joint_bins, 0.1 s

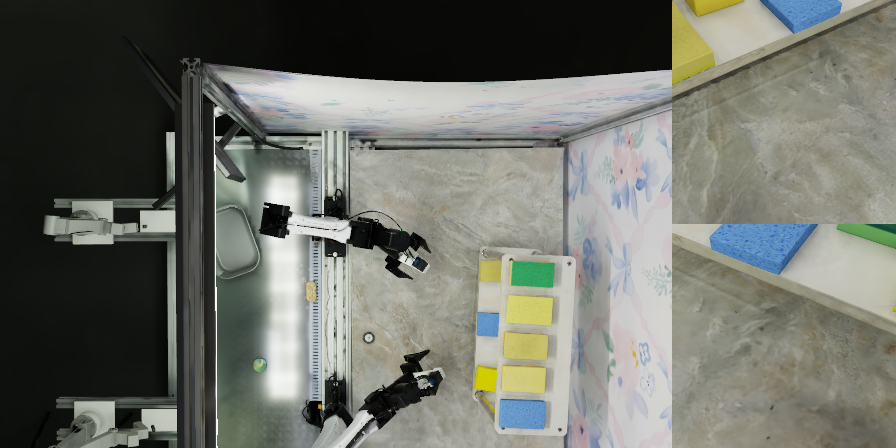R joints 35 66 30 4 7 4, 301 -123 141, 76 37 -53, 44 -90 0, 90. L joints -9 41 29 -21 22 13, 252 198 181, 70 -50 -51, -57 -82 1, 92. Camera 5 357 2005, 0 -2 -100, 100 0 0

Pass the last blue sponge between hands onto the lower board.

107 108 129 106 105 113 249 128 128 128 128 128 128 255
